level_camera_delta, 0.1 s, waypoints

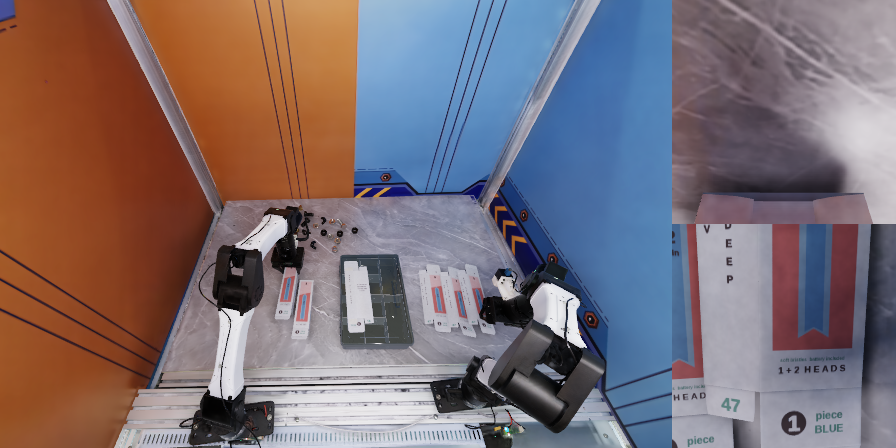R 428 770 331, -8 97 24, 99 10 -10, 69. L -181 817 526, 0 100 -9, 100 0 -4, 48. Camera 847, -2 74 67, 100 3 0

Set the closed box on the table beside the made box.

R503522493502499498501 L505502501501500500488
